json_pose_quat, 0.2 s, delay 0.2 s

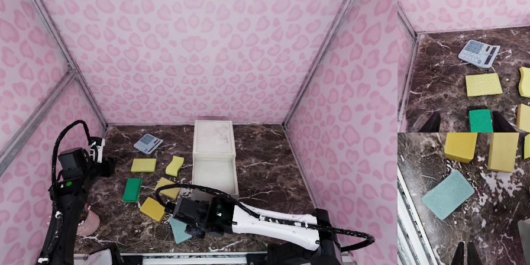R 128 9 171, 29 30 -91, 93 -31 19, 5. L 342 351 239, 81 -7 -59, -9 -100 0, 55. Camera -78 -12 896, 65 -1 -76, -1 -100 0
{"right": {"position": [0.128, 0.009, 0.171], "rotation": [0.033, -0.782, -0.585, -0.210], "gripper": 0.005}, "left": {"position": [0.342, 0.351, 0.239], "rotation": [0.019, 0.890, -0.040, 0.454], "gripper": 0.055}}

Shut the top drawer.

{"right": {"position": [0.121, -0.051, 0.179], "rotation": [0.000, -0.755, -0.622, -0.209], "gripper": 0.003}, "left": {"position": [0.343, 0.351, 0.239]}}
